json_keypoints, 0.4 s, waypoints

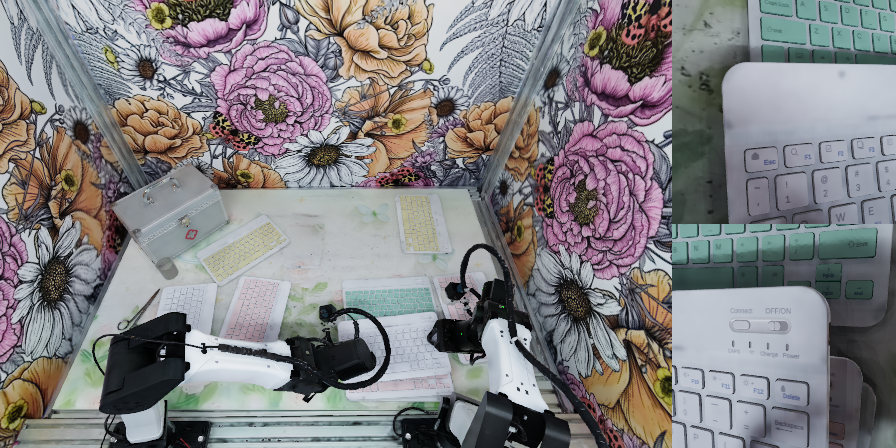R 190 -306 68, 31 33 -89, 6 -94 -33, 40. L 168 -91 52, 54 -32 -78, -2 -93 36, 41. Camera -147 -66 877, 65 0 -76, -1 -100 0
{"right": {"points": [152.2, -345.7, 175.2, 187.7, -277.6, 78.2, 191.6, -333.8, 58.6]}, "left": {"points": [103.7, -52.6, 146.3, 167.2, -119.5, 63.6, 168.7, -62.3, 41.3]}}

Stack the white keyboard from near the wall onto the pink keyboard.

{"right": {"points": [105.8, -352.4, 170.2, 140.3, -274.0, 81.0, 143.7, -327.7, 55.2]}, "left": {"points": [77.1, -80.3, 170.7, 148.2, -157.7, 105.4, 149.0, -106.4, 73.4]}}
